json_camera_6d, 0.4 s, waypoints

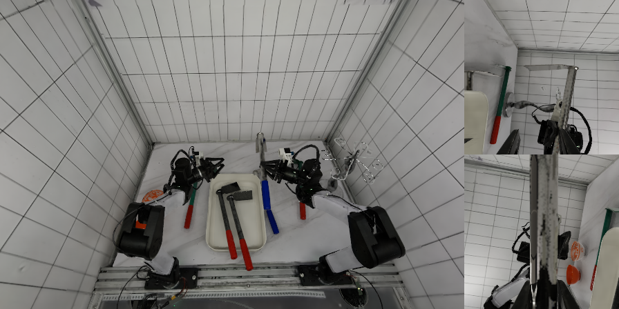R 129 45 783, -92 -31 24, 5 51 86, 21. L -49 38 846, 83 -38 42, 4 -69 -72, 34. Camera 896, -1 -64 -77
{"right": {"position": [0.129, 0.045, 0.783], "rotation": [0.388, -0.799, 0.460, 0.046, 0.515, 0.856], "gripper": 0.021}, "left": {"position": [-0.049, 0.038, 0.846], "rotation": [-0.563, -0.613, 0.555, 0.043, -0.692, -0.721], "gripper": 0.034}}

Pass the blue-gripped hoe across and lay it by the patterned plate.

{"right": {"position": [0.070, 0.041, 0.789], "rotation": [0.395, -0.691, 0.606, -0.171, 0.592, 0.787], "gripper": 0.000}, "left": {"position": [-0.001, 0.012, 0.830], "rotation": [-0.520, -0.608, 0.599, -0.151, -0.625, -0.766], "gripper": 0.035}}
